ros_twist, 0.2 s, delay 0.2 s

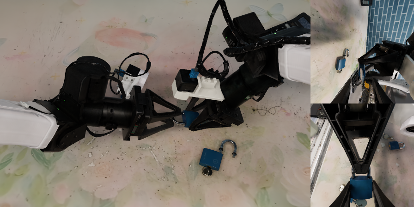R 248 -77 118, -12 67 -74, 99 13 -4, 37. L 242 -30 130, 12 -94 -32, 5 -32 95, 38. Camera -117 -12 716, 56 2 -83, 2 -100 -1

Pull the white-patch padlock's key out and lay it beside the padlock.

right_twist: {linear: {x: 0.000, y: 0.000, z: 0.000}, angular: {x: 0.00, y: 0.00, z: 0.00}}
right_gripper: {position: 0.000}
left_twist: {linear: {x: 0.002, y: 0.013, z: 0.003}, angular: {x: 0.00, y: 0.01, z: 0.00}}
left_gripper: {position: 0.039}
